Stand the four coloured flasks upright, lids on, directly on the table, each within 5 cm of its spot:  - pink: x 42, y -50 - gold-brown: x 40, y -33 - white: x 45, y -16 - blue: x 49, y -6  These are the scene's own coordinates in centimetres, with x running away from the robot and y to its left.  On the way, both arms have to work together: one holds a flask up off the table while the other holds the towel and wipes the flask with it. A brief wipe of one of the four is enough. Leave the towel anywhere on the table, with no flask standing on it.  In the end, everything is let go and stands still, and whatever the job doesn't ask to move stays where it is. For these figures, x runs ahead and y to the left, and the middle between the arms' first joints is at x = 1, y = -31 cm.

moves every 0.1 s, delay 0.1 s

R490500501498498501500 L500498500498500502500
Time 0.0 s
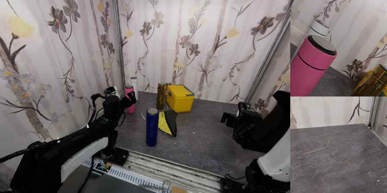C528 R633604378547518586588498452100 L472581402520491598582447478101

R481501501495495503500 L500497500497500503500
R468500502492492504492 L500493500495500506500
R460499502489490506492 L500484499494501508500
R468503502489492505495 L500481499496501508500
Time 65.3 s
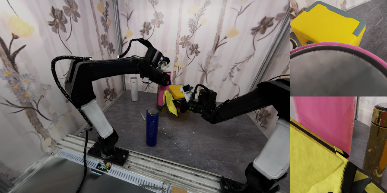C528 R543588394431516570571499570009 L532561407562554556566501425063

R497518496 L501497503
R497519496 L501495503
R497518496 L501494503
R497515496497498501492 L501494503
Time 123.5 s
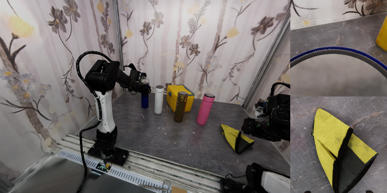C528 R621597342529575559590499457050 L501595450546552572584500446093

L484469477495499504500
L479450470496500504500
L475437466496500504500
L474435462494500505500
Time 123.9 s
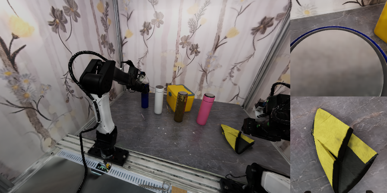C528 R621597342529575559590499457050 L496589444543558569585500447093

L475445457492501505500
L475455453489501506500
L476465453490501505500
L478469456491501503500
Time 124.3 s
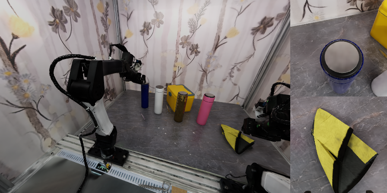C528 R621597342529575559590499457050 L489569435540561568585502448093

L485481467494502502500
L493489478496502501500
L498495486497502500500
L500495491
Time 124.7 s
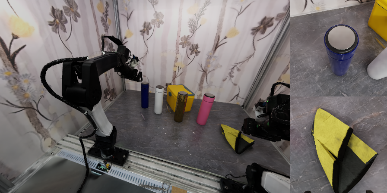C528 R621597342529575559590499457050 L484564427539566564585501447093

L500492494
L501490496
L500490497
L500491498
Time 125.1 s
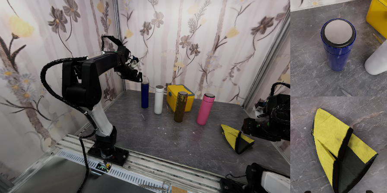C528 R621597342529575559590499457050 L484565426540568562585500447093

L500494498
L500496499
hold
hold
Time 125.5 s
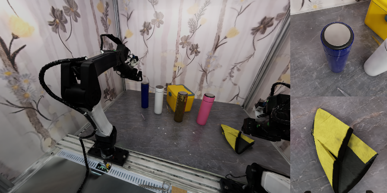C528 R621597342529575559590499457050 L484563425540566563584500446093

hold
hold
hold
hold
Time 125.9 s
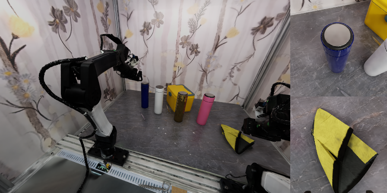C528 R621597342529575559590499457050 L484563425540566563584500446093

hold
hold
hold
hold
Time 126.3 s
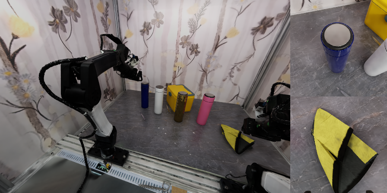C528 R621597342529575559590499457050 L484563425540566563584500446093

hold
hold
hold
hold
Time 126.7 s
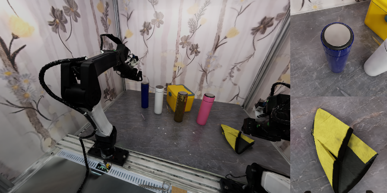C528 R621597342529575559590499457050 L484563425540566563584500446093

done
